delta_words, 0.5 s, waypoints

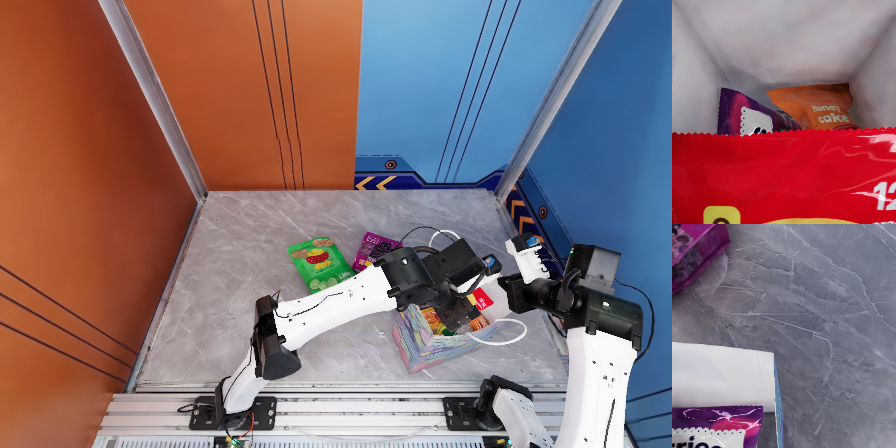R 366 617 348, -19 73 66, 96 0 28, 2. L 253 618 305, 59 78 21, 34 0 -94, 74. Camera 879, -1 77 64, 100 1 0

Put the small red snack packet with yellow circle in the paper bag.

R right 0 tipaway 0 close 2 L right 24 down 10 away 2 tipaway 1 cw 1 tipright 2 close 3
